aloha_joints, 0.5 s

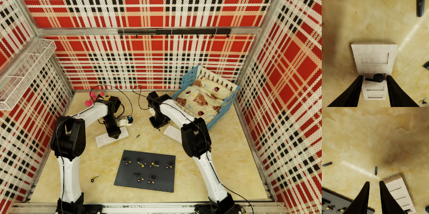R joints 31 139 125 -68 0 1, 428 -44 50, 10 6 -99, 50 -87 0, 21. L joints -14 124 94 -60 0 52, 395 210 30, -1 1 -100, -91 -42 1, 49. Camera -118 -56 885, 64 0 -77, 0 -100 0
[-0.244, 2.156, 1.634, -1.052, 0.001, 0.906, 0.56, 0.543, 2.429, 2.180, -1.194, 0.000, 0.020, 0.23]

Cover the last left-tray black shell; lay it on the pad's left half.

[-0.244, 2.156, 1.634, -1.052, 0.001, 0.906, 0.50, 0.536, 2.466, 2.209, -1.201, 0.000, 0.019, 0.23]
